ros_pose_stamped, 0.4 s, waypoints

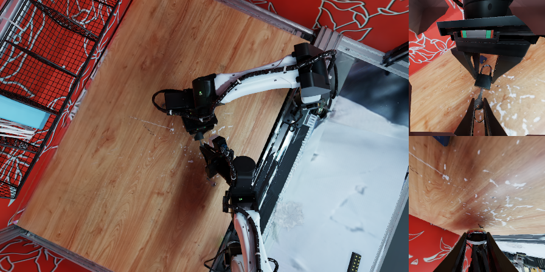R 300 -19 94, -12 43 -89, -73 -65 -21, 32. L 258 19 98, 83 -29 -48, -48 -80 -35, 15. Camera 251 39 872, 3 -7 -100, -90 -43 0
right_pose: {position: {x: 0.3002, y: -0.0190, z: 0.0937}, orientation: {x: -0.897, y: 0.377, z: 0.144, w: 0.179}}
right_gripper: {position: 0.0316}
left_pose: {position: {x: 0.2577, y: 0.0191, z: 0.0983}, orientation: {x: -0.800, y: 0.312, z: -0.512, w: 0.018}}
left_gripper: {position: 0.0154}

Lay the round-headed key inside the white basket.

right_pose: {position: {x: 0.3303, y: -0.0464, z: 0.0936}, orientation: {x: -0.895, y: 0.400, z: 0.094, w: 0.174}}
right_gripper: {position: 0.0000}
left_pose: {position: {x: 0.2587, y: 0.0255, z: 0.0968}, orientation: {x: -0.805, y: 0.308, z: -0.506, w: 0.033}}
left_gripper: {position: 0.0118}
